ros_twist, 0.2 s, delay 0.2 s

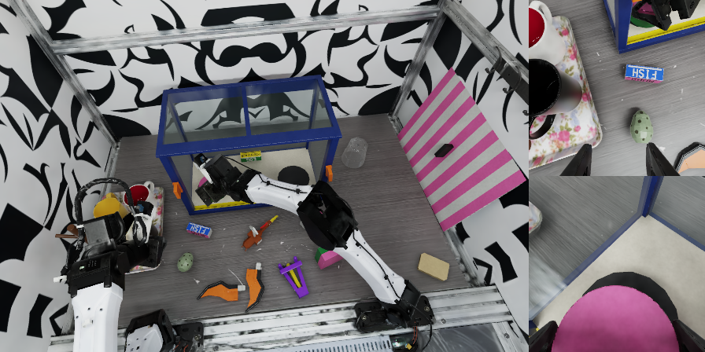R 449 178 61, 52 50 -69, 69 -72 0, 95. L 216 304 169, 55 -15 -82, -26 -96 0, 43. Camera -93 30 889, 56 -4 -83, -10 -99 -3

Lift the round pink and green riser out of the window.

right_twist: {linear: {x: 0.003, y: -0.004, z: -0.003}, angular: {x: 0.00, y: 0.00, z: 0.00}}
right_gripper: {position: 0.095}
left_twist: {linear: {x: 0.000, y: 0.000, z: 0.000}, angular: {x: 0.00, y: 0.00, z: 0.00}}
left_gripper: {position: 0.043}
